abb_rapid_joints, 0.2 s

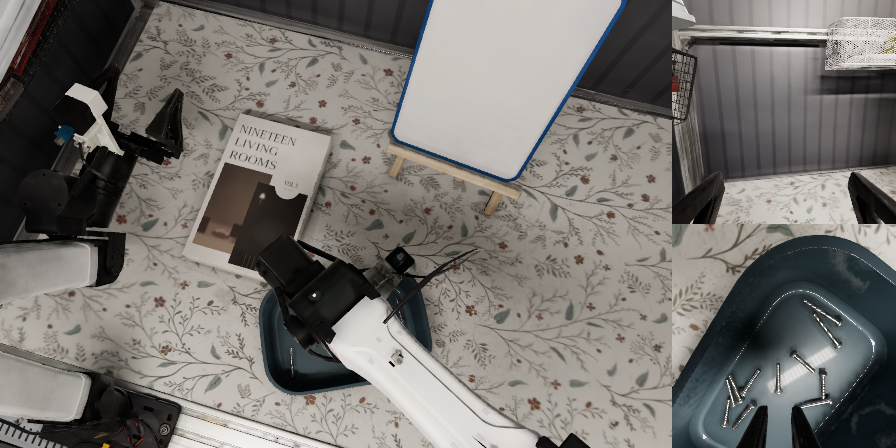R joints 58 115 90 -66 13 90, 227 -6 71, 17 -13 -98, -53 -85 2, 16. L joints 12 97 27 86 20 -3, 421 339 230, 96 -13 26, -13 -99 -2, 90. Camera 136 -5 750, 31 8 -95, 27 -96 0
T_ROB_R: MoveAbsJ [57.8,114.6,89.8,-66.0,13.2,90.3], vmax, fine, tool0;
T_ROB_R: g_MoveTo 16.5;
T_ROB_L: MoveAbsJ [12.0,97.2,27.1,86.0,19.8,-3.0], vmax, fine, tool0;
T_ROB_L: g_MoveTo 89.6;

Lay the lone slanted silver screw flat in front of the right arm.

T_ROB_R: MoveAbsJ [58.1,116.5,84.4,-58.3,13.2,91.7], vmax, fine, tool0;
T_ROB_R: g_MoveTo 16.2;
